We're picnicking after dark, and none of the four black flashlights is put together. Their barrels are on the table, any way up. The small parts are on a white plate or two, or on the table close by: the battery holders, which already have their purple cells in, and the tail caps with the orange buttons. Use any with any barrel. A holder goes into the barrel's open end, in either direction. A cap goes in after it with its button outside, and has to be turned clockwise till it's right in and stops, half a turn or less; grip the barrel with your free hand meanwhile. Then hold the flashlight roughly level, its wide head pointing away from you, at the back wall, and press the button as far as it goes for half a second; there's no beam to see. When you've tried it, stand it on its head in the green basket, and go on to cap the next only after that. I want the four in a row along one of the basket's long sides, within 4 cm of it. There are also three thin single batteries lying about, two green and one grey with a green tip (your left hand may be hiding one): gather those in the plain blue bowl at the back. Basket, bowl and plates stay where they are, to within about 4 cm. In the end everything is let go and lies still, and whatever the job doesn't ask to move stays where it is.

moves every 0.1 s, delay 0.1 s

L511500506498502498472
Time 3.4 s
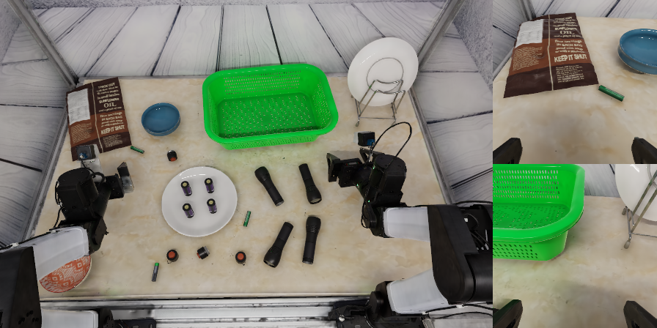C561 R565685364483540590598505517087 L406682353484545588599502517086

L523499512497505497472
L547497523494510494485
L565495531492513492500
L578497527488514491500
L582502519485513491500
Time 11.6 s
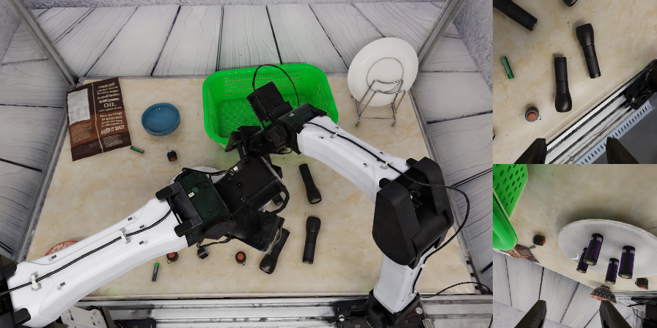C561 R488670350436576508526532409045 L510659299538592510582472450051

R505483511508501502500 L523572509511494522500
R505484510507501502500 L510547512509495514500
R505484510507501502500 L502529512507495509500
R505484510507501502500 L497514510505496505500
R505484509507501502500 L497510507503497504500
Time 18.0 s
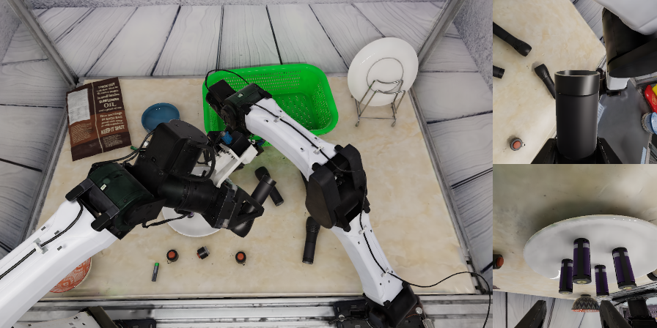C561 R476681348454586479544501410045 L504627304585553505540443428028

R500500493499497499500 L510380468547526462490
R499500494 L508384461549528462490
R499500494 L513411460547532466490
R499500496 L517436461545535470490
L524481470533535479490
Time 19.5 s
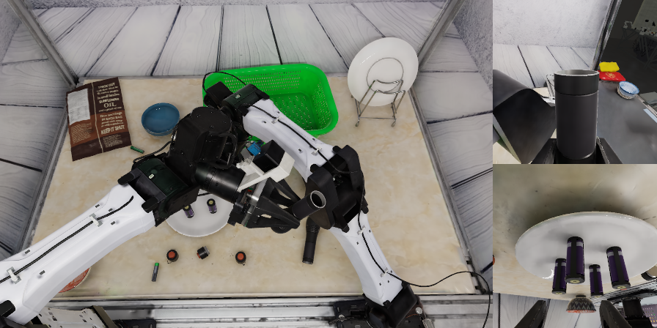C561 R475681346456586476546500411045 L519619295590516460464480409028

L499486491504504494490
L499487492504503495490
L499490493503502496490
L498492495502501498490
L498494497
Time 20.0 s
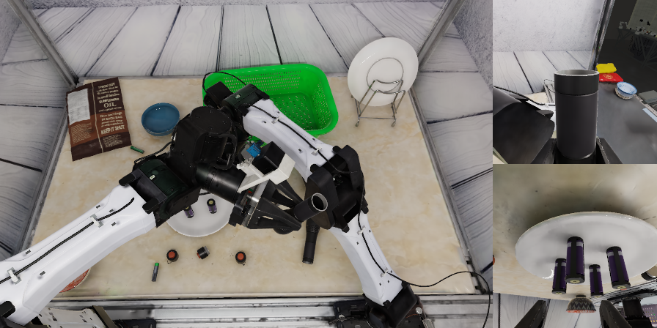C561 R475681346456586476546500411045 L520617293589514457460484410028

L498495498
L498496498
L499498499
hold
hold
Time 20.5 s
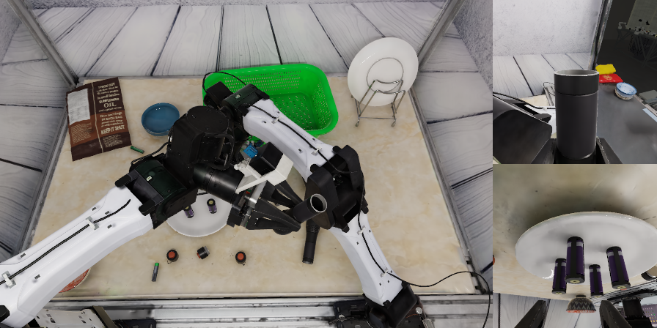C561 R475681346456586476546500411045 L519615292590513457459486410028

hold
hold
R492509503503500502500
R483518507506500505500
R484529500504501503500
R485531493501500501500
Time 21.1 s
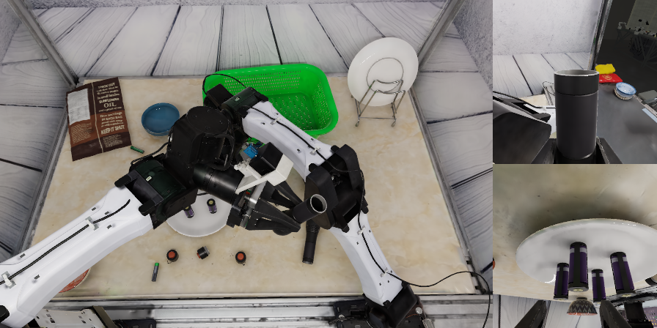C561 R474686346455586477546501411045 L519616292589513457459485410028

R489521490500500500500
R492512491500500500500
R496509495500501499495
R498505496500501499495
R498502498500501500492
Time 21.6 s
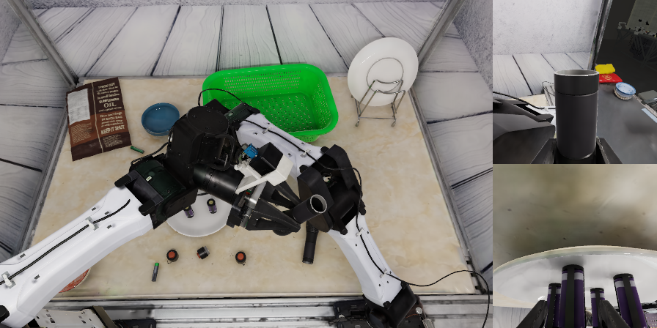C561 R472692344456586476546499411040 L519616292589513457459485410028

R498502497500500500494
R498502497
R499502496
R499502497
R499501497
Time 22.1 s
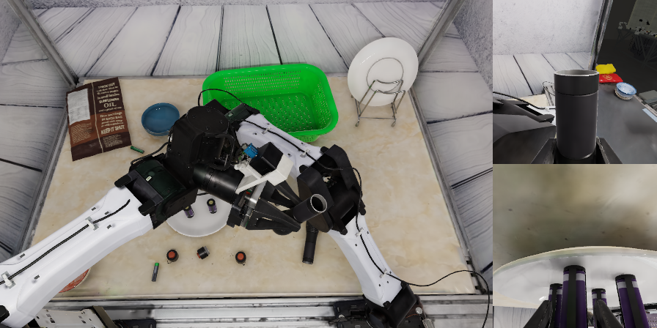C561 R472693343456586476546499411035 L519616292590514458460485410028

R499498499501500500495
R500498500501500500495
R501498501
R500497501
R500496501
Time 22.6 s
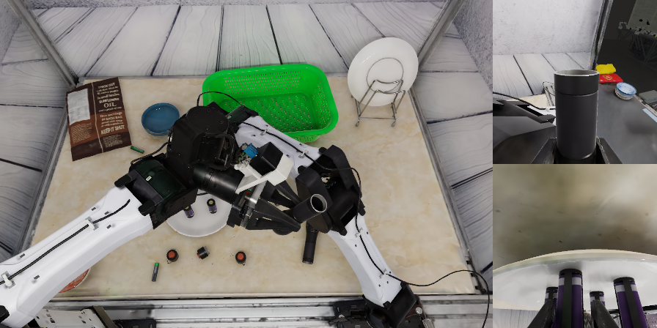C561 R472693343456587476546499411030 L519616292590514458460485410028

R500496501
R500496501501500500470
R500496501501500500470
R500497501500500501481
R499496501500500501480
R499497501501500501480
R504487496498500499490 L499501503501499499490
R508478492496500496490 L498502506502499498490
R509454496500498499490 L491512522509495495490
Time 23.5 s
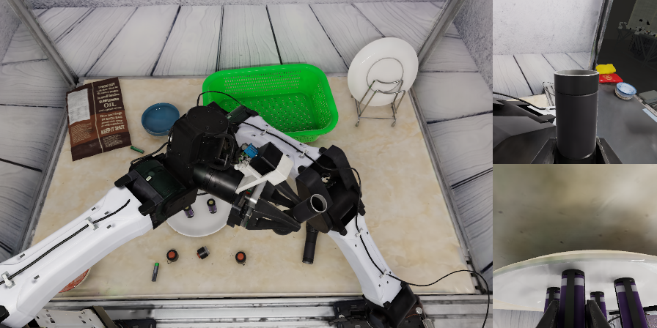C561 R472692342457587475546498411021 L519616292590513458460485410028

R508435502506496503490 L484522537516491492490
R518428515519488507490 L477543551517486494490
R529425527531479510490 L474556556517484497490
R541429531540469508490 L480564557511483501490
R550436534545463506490 L486569558505484505490
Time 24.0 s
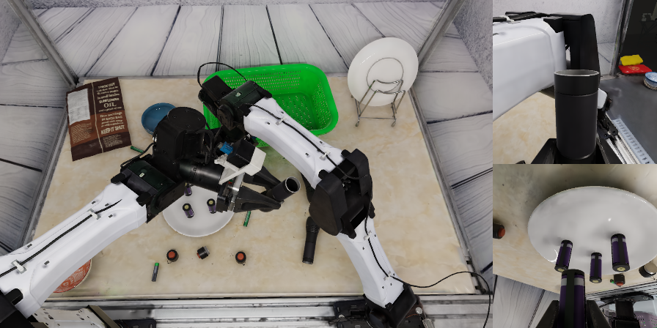C561 R475670346453587486556518419021 L512627307595514473473500404028

R552447526547457500490 L492566554500485507490
R549457517546453495490 L494559550497487508490
R543463509545449491490 L495540533498491506490
R540467504544447488490 L496524520500494503490
R537471496542445485490 L497508510502497501490
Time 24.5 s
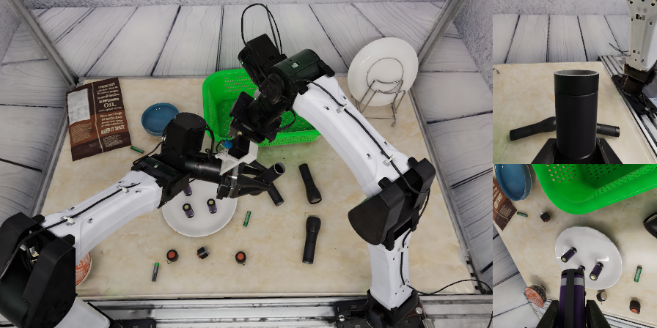C561 R493648353452587511584549475021 L510650325597523489489496401027

R537472493540445483490 L498502506
R534474490538444481490 L498503505
R531476488537443480490 L498502504
R528481484535442479490 L498502504
R527483482533442479490 L498502504
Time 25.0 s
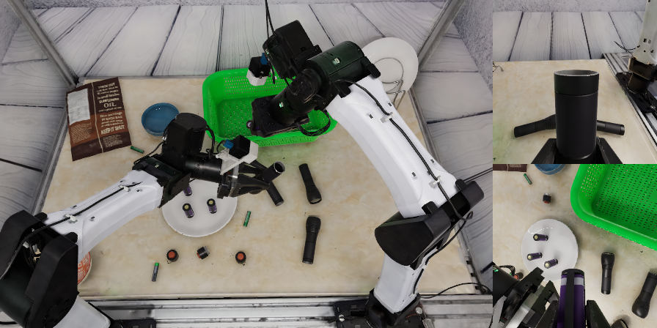C561 R507635348458588523578522559021 L510651326597524490491497400027

R525484480532441478490 L498502504
R522485478531441478490 L498502503
R520486476531440478490 L499502501
R519488475530440478490
R516489473529440478490
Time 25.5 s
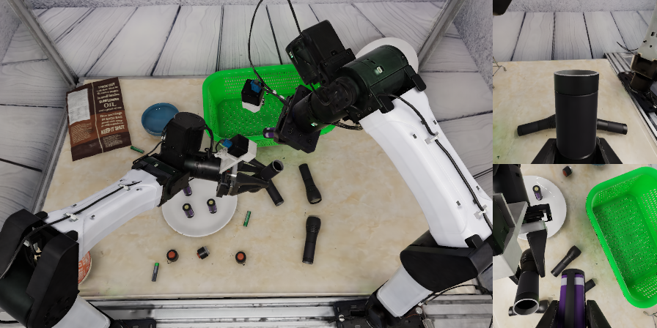C561 R516627339463588529521478595021 L509651328597524491491498400027

R514489473529439479490
R513491473529440479490
R513493473529441479490
R508500481523449481490
R503506489517458483490
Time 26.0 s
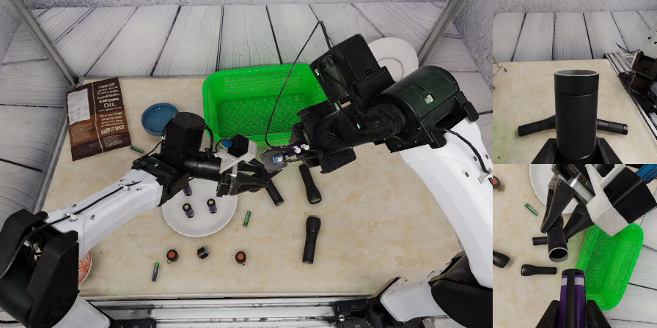C561 R522622327462587533451451572021 L509651328597524491491498400027

R497515500508472487490
R493521506502483490490
R493517507499490494490
R493513507498494496490
R494510505499496497490
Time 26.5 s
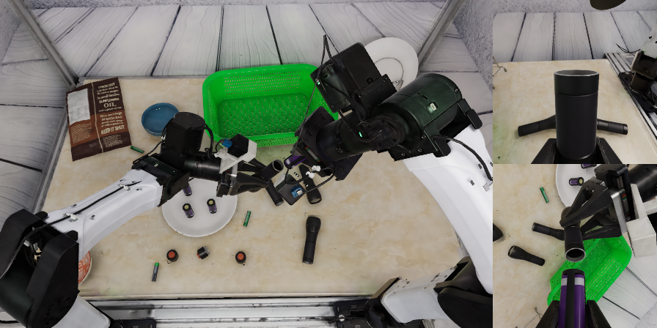C561 R522625327465588531431453555021 L509651328597524491491498400027

R495508504499498498490
R495507503
R495507503
R496506503
R496505503
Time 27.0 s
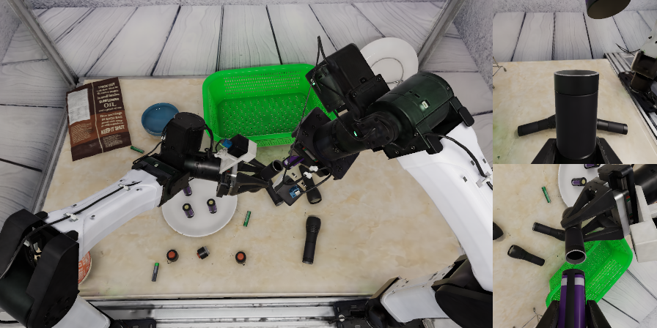C561 R522626327466589530430455555021 L509651328597524491491498400027

R497503502
R498501501
R499499501
hold
hold
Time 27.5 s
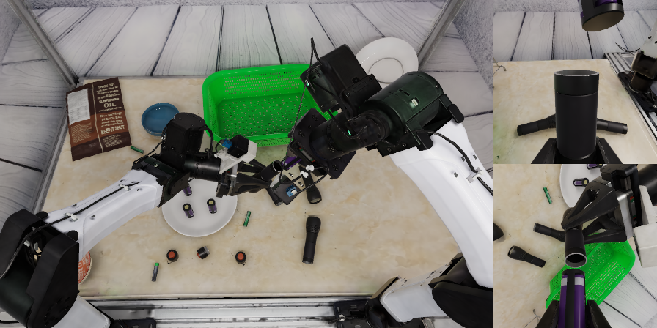C561 R521627328466590529429456555021 L509651327597524491491498400027

hold
R499502502499500500490
R498506504498500499490
R496511506496500498490
R495514507495500497490
R493514508496500498490
R493513508497500500490
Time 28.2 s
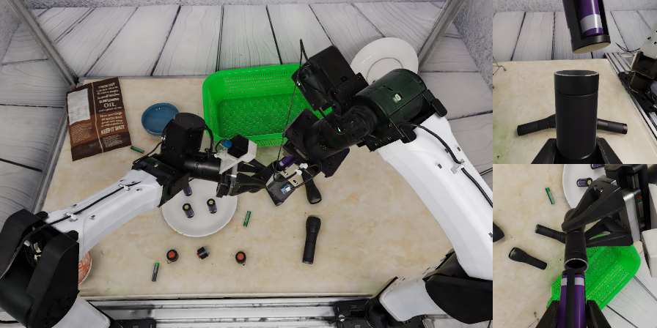C561 R519632330469592525427461556021 L509651327597524491491498400027

R497509510500501500490
R501508511503502499490
R505506509507505495490
R507504508512508491490
R505499505516510490490
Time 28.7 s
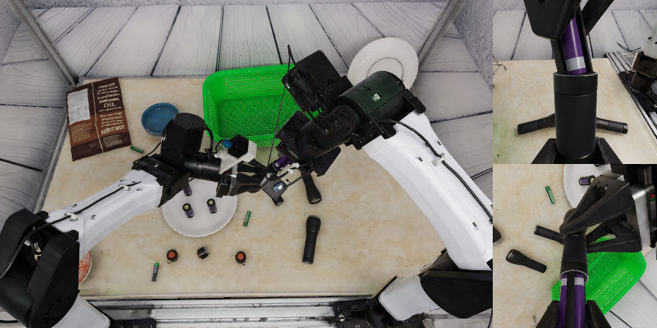C561 R518636332471592525426462556021 L509652328597524492492497400027

R503495503517512490490 L500496499
R498498500514511494490 L500495500
R494500498510509497490 L500496500
R496502499506508500490 L501496501
R497501499503506501490 L501496501
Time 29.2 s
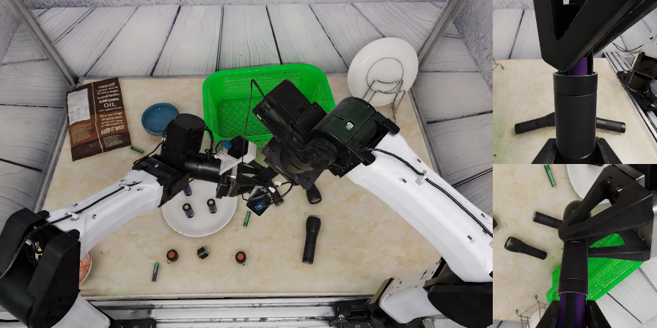C561 R515638330485590540425463555021 L509652327597524490491496400027

R499499500502504502490 L500497502
R500499499501503502490 L500497502
R500499499501502502490 L500497502
R500499498 L501496501
R500498498 L501496501
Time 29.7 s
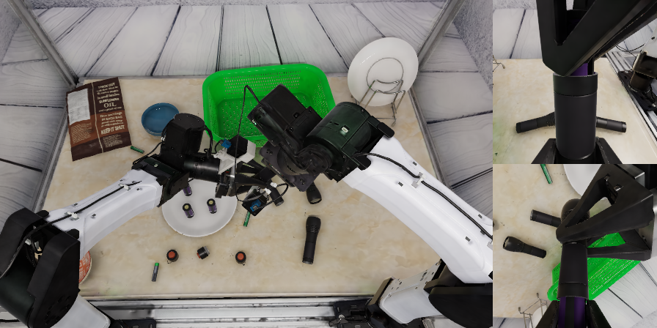C561 R515638331486590542426462556021 L509652328597524491492496400027

R500498498 L501496501
R500498498 L501497501
R500498498 L501497501
R500498498 L501496501
R500499498 L500497501
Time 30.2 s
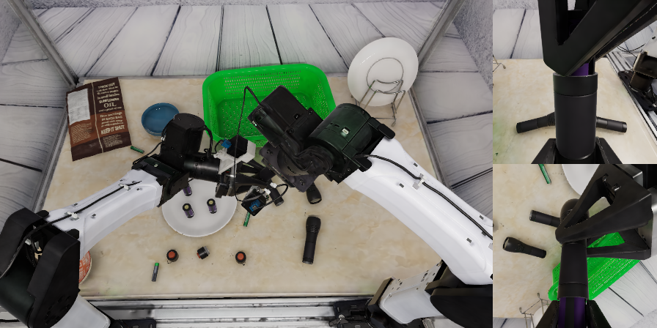C561 R515638331486589543428461557021 L509652328597524491492497400027

L500497501
L500498500
hold
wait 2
R500500498499500500518
R500500498499500500518
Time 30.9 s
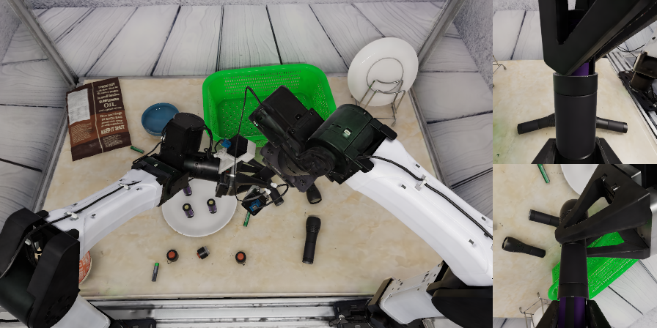C561 R515638331485589543428460557022 L509652328597524491492497400027

R500500499499500500516
R503500501
R505500503
R505500503
R511496497498501496500 L500500500
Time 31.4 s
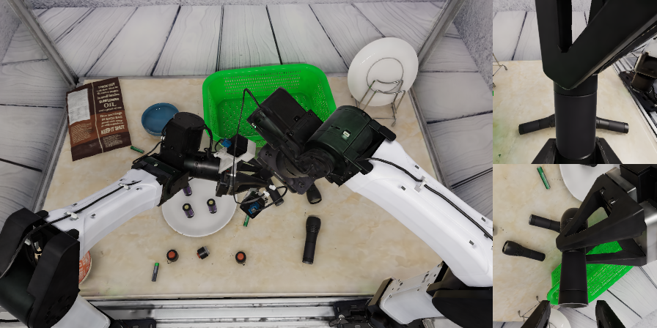C561 R514638329484589542427460556038 L509651328597524492492498400027

R517492491496501494500
R508488489496499496500 L495503508502496498490
R498488490497497498500 L490505517505493496490
R479515486493493497500 L483508525508488493490
R463541481489490495500 L476512531509485491490
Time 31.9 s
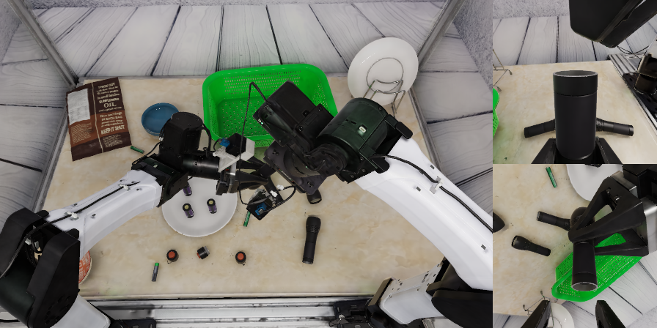C561 R516633326485590540426462556038 L508650330598521495494502400027

R455565471484487492500 L479510527507487492490
R454575467482487491500 L487506520506490494490
R459575462483487491520 L495506512503494497490
R463573459484488492520 L497513507500496499490
R469572455485488493511 L498517505497497501490
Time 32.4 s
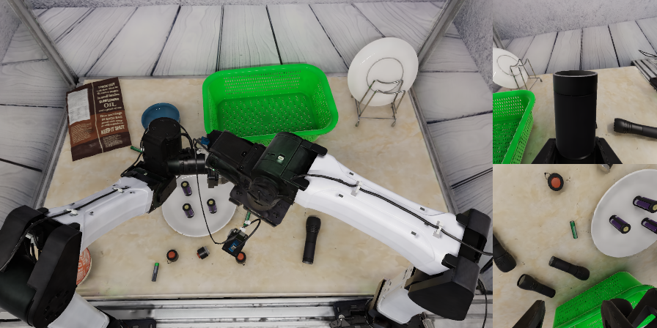C561 R501660311493598517413486547058 L502648337599511508507514401027

R473572455485489494500 L498520504495498502490
R479565463488492496500 L498521504495498502490
R483557472491494497500 L498521504495498502490
R491538484494497498500 L499520503495498502490
R496524492496498498500 L499514503496498502490
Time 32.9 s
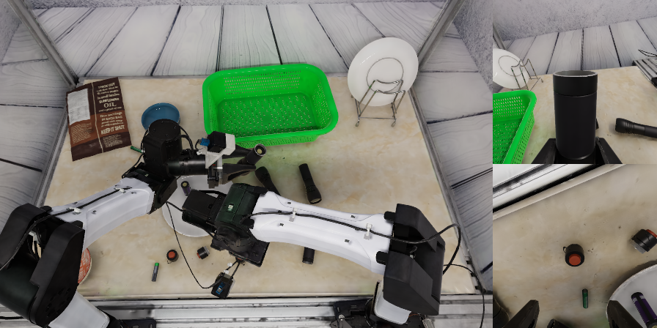C561 R495683298500600502407499538058 L502652337599512509507512401027

R499513496497499499500 L499506502
R500510496498499498500
R502510496498499497500
R502509496498499497500
R502509496498499497500
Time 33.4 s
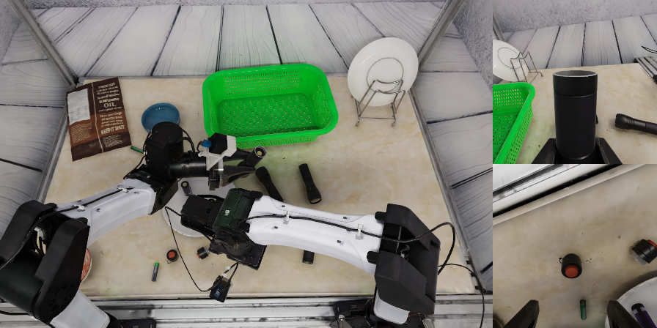C561 R494684297499600502407498538058 L502653338599513510509511401027

R502510496498499497500
R502509497498499497500
R502506497
R501503498
hold
hold
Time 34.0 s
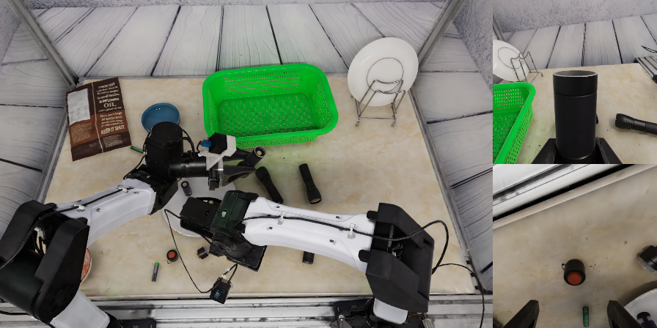C561 R494686297501600500407501537058 L502653338599513510509511401027

hold
hold
R494510505501501503500
R488521510502501506500
R491531509502502504500
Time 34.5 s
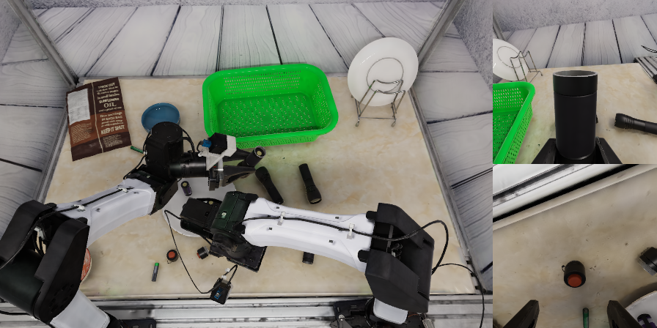C561 R494689297500600500407500537058 L502653338599513510509510401027

R495535508501502502500
R500527505500501500500
R502518504
R500508504500501501492
R499503505501501501492
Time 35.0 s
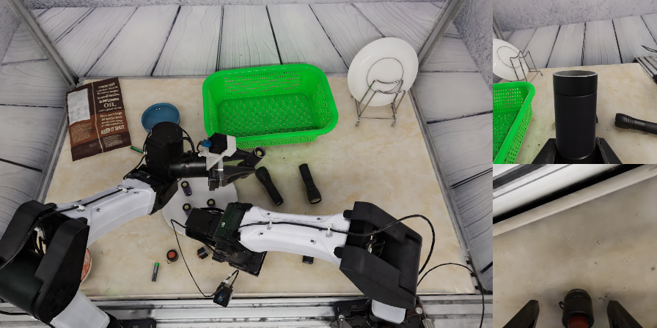C561 R495700296502600499407502537055 L502653338599513510509510401027

R497499505501501501487
R498499505501501501491
R498499505501501501495
R498499505
R499499505
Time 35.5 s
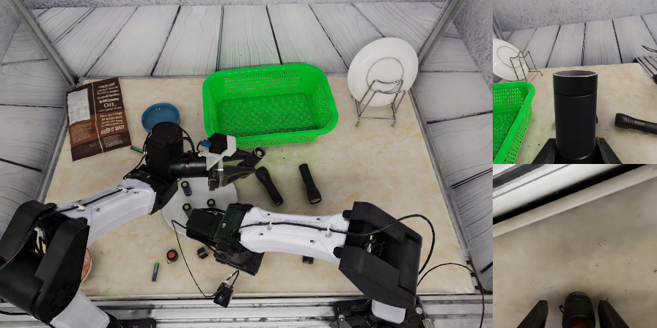C561 R495700296502600500407502537042 L502653338599513510509510401027

R499499504
R499499504500501500491
R499499502500501500491
R499499502
R499498501
